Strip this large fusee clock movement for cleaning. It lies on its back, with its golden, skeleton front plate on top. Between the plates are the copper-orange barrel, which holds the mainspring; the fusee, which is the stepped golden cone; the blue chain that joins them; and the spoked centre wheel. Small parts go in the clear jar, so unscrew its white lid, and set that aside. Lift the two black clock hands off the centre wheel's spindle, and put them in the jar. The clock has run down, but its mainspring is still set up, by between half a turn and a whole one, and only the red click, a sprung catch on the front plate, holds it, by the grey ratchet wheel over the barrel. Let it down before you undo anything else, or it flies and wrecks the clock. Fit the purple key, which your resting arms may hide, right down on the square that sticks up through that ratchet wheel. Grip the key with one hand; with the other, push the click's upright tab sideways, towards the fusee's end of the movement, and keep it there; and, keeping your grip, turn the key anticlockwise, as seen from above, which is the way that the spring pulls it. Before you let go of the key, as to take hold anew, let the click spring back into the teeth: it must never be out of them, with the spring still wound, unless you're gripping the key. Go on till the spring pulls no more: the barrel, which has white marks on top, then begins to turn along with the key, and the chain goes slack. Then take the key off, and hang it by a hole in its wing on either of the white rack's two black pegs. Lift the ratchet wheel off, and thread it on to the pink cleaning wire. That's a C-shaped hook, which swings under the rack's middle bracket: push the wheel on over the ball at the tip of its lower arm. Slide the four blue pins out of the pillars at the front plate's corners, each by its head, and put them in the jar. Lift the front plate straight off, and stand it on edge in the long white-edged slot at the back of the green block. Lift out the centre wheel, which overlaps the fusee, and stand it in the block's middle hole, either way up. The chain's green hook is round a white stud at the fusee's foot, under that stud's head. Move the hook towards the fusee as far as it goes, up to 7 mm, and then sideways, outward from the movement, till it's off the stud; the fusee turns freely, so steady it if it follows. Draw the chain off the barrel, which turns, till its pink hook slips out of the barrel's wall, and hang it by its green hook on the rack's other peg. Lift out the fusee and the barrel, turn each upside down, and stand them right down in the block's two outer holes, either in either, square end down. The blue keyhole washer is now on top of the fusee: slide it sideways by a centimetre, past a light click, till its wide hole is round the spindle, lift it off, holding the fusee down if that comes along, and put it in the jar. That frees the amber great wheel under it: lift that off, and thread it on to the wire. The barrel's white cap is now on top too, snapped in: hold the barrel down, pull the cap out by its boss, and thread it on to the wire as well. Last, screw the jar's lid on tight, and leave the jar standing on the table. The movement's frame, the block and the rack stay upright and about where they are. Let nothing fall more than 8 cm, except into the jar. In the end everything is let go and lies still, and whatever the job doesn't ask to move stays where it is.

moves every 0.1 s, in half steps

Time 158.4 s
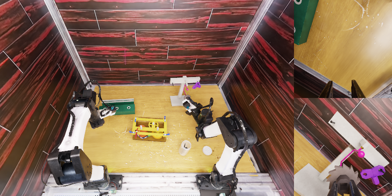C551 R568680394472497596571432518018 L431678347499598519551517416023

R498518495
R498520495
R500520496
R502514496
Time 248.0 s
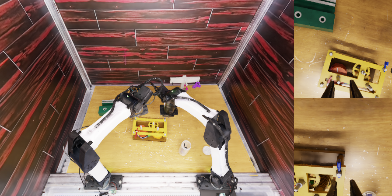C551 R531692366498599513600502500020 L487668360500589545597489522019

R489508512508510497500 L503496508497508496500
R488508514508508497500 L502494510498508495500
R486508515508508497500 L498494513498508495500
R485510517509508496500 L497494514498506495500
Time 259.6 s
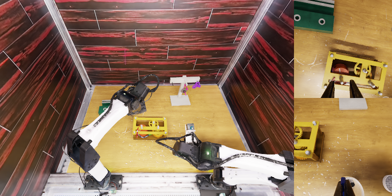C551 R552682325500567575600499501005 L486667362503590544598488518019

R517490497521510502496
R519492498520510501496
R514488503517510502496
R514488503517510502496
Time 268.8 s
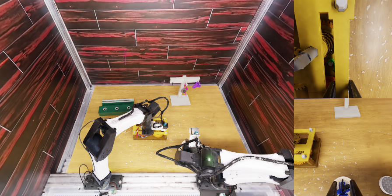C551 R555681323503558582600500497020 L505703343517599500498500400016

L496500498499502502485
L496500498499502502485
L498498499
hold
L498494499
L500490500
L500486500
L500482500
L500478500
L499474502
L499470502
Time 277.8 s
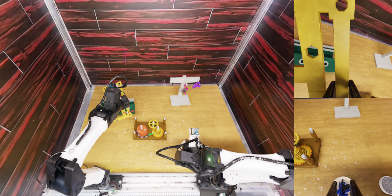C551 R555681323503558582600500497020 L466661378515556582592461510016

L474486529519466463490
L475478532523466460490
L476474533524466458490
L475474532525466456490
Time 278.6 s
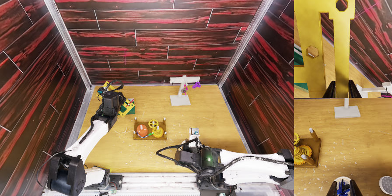C551 R555681324503558582600500497020 L458658385502534594563427525016

R483496516499500506500 L476492537525470455490
R462496535497500514500 L477496536525474456490
R440494548494498520500 L479496532525476459490
R432496544493494519500 L485496526522480466490
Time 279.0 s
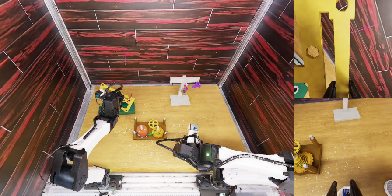C551 R553680329504558581600505492020 L455658390494524597544413524016

R418498546491490522500 L488496523520484470490
R413500547492488525500 L489496521520486470490
R406500555490488529500 L489500521520486470490
R420498542492488525500 L491504518514490478490
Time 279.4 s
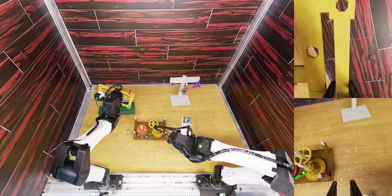C551 R544680338498561579599513492020 L453657393489515598530406518016

R417496543493488528500 L491504518515490479490
R414498546493488528500 L491504518516490477490
R408500556492488529500 L490506520518488473490
R422500543493488526500 L494510517514490478490
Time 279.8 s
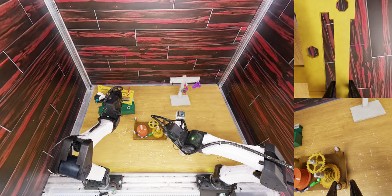C551 R535681345492563577597523492020 L451657395484509598518402512016

R419500544494488529500 L490508520514492478490
R415498548493488530500 L491508522515492479490
R405502559493490532500 L488510528516492477490
R421500545495490527500 L491512522512494481490
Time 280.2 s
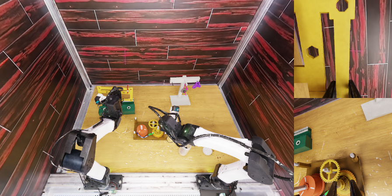C551 R526682353485564575594532492020 L450658398480504598508401506016

R420502542496488529500 L485512533510496485490
R418502546495490531500 L482508545512498486490
R407504558494490533500 L477512558511498488490
R421502545494492529500 L488504550512502490490
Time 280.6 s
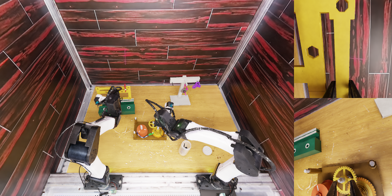C551 R517683361478564573591541492020 L444662403474503597502400504016

R422504543495492531500 L494502555510504494490
R420504547494492533500 L497504563511508497490
R409508559493492535500 L492512577508508497490
R425508545494492529500 L496514561505508498490
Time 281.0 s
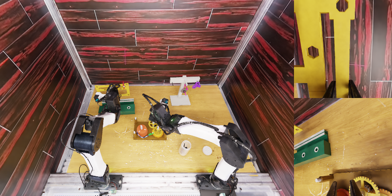C551 R508685369471564571586550491020 L441665411472501596501400501016

R424508544494492529500 L505522547504510497490
R419508544495492531500 L511524539505510498490
R409510559493492535500 L511530544505510498490
R426512543494492529500 L510526537505510498490
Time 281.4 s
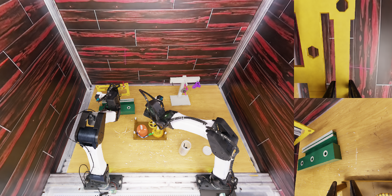C551 R499687376464562569581558490020 L440670416473501596500400501016

R429514542494492529500 L510526525505510498490
R424514544495492531500 L513524518505510498490
R411516555493492535500 L514530516505508498490
R429516542494492529500 L513530514503508499490
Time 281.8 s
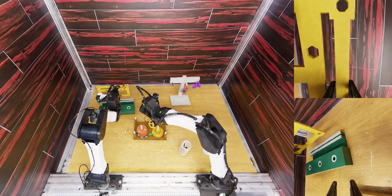C551 R491690384458560568574566488020 L439674418473500596500400500016

R430520540494492529500 L514536512503508499490
R426520543494492529500 L513536509503508499490
R417520552495492531500 L514538507503508499490
R430522540495492527500 L512538506498508499490
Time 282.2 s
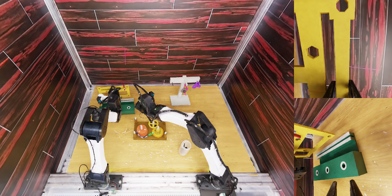C551 R482693392452557566568573487020 L439677418473498596500400498016

R442522531494492524500 L513536505498508499490
R446518526495492522500 L513532505498508499490
R446512526497492523500 L513534505497508501490
R452514523496492521500 L513536505496508500490
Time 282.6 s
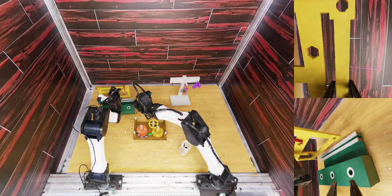C551 R476695396447555565562577485020 L439679418473498596499400497016

R459518519495492518500 L513536505496508500490
R463516515497492514500 L513532505496508500490
R469514509498492513500 L513530502497508501490
R472516506499492511500 L513530502496508500490
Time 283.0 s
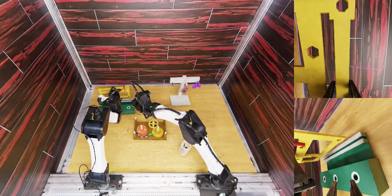C551 R474696399445554564559579484020 L439679418473498596499400497016

R471516508498492513500 L514532503496508500490
R468518510498492513500 L513532505496508500490
R467518512498492513500 L513532505496508500490
R473516509499494511500 L513532505496508500490
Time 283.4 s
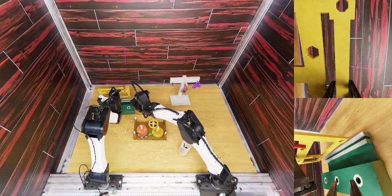C551 R472697400444553564557580484020 L439680418473498596499400497016

R479512502500494509500 L513528505496508500490
R482512500498494508500 L513528505496508500490
R482510500500492509500 L512524504496508500490
R482510500501492507500 L508516502497506501490
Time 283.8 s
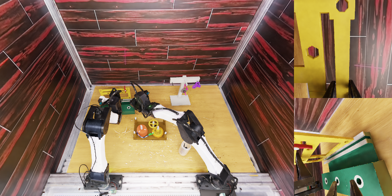C551 R471697400443552563556581484020 L441683419476499597499400499016

R482510500501492507500 L504506500
R485512499499494506500
R488508501
R493500501
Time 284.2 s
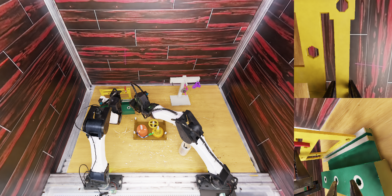C551 R469700400440552561555582484020 L441684419477499597499400499016

R496492503
R499490502
R500494500
hold
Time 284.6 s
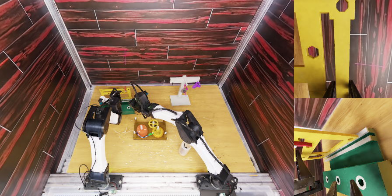C551 R469699400439551561554583485020 L441684419477499597499400499016

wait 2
L498504499
L500508500
L499512502497498501490
L499516502496498500490
L499516502
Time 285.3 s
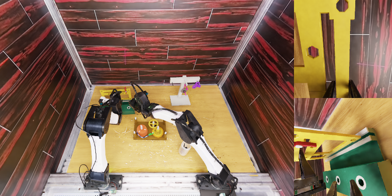C551 R469699400439551561554583485020 L441686419477500597499400500016

L500512500496500500490
L500514500
L500518500495500502490
L499520502495498502490
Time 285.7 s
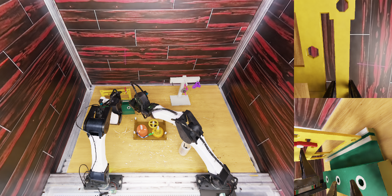C551 R469699400439551561554583485020 L441686419477500597500400500016

L499520502493498501490
L499520502493498501490
L499520502493500501490
L500520500493500501490
L500520500493500501490
L499520502493498501490
L499520502493498501490
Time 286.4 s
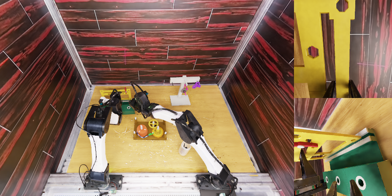C551 R469699401440551561554583485020 L441686419477499597500400499016

L500520500494500499490
L500518500494500499490
L500518500492500498490
L500518500494500499490
L500518500494500499490
L500518500494500499490
L500516500494500499490
L500516500494500499490
L500516500494500499490
L500516500494500499490
L500516500494500499490
L500516500494500499490
L500516500494500499490
L500516500494500499490
L500514500
L500512500
L500512500
L500512500
L500512500
L500512500
L500512500
L500512500
L500512500
L500512500
L500510500
L500508500
L503502499
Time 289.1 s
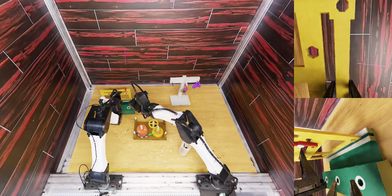C551 R469699400440551561554582485020 L441686419477499597500400500016

L504494497498500499490
L505490496
L503484495501498498490
L503482495
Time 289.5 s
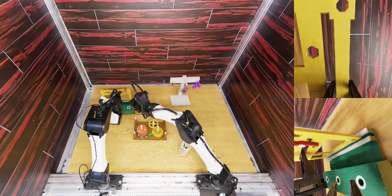C551 R469699400440551561554583485020 L441686419477500597500400500016

L501480494
L501480494
L501480494
L499480493
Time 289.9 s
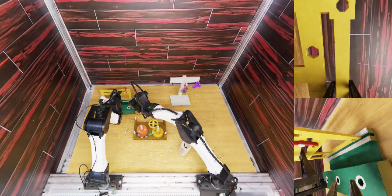C551 R469699400440551561554582485020 L441686419477500597500400501016

L499480493
L499480493
L499484493
L499484493505498498490
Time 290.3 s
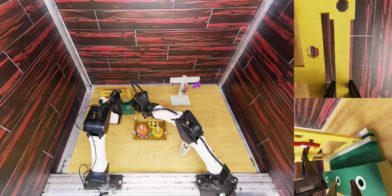C551 R469699400440551561554582485020 L441688419476505597498400505016

L502476496510500503490
L504458502516502504490
L504448505521502504490
L504448505519502503490
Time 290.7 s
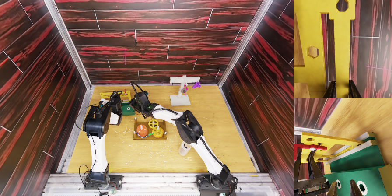C551 R469699400440551561554582485020 L440691418475508596498400508016

L506448505519502503490
L504450505519502503490
L504452505520502501490
L504456505518502500490
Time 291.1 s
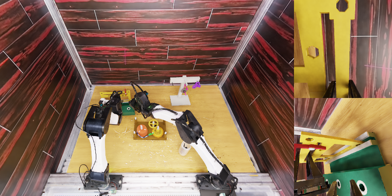C551 R469699400440551561554582485020 L440689418475506597501400507016

L504458505517502497490
L503464504515502497490
L501472503511500497490
L501480503508500497490
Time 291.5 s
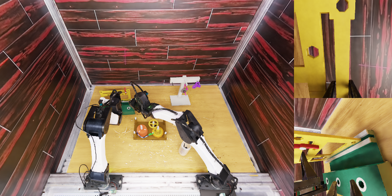C551 R469699400440551561554582485020 L441686418475500597501400501016

L501486503
hold
L500510500494500499490
L500514500494500499490
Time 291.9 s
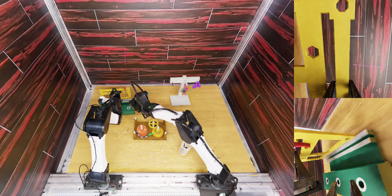C551 R469699400440551561554582485020 L441683418475497597500400497016

L500514500494500499490
L500516500493500501490
L500514500493500501490
L500510500
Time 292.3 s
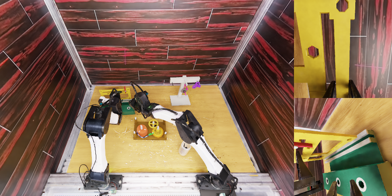C551 R469699400440551561554582485020 L441684418475499597500400499016

L500506500
hold
hold
hold
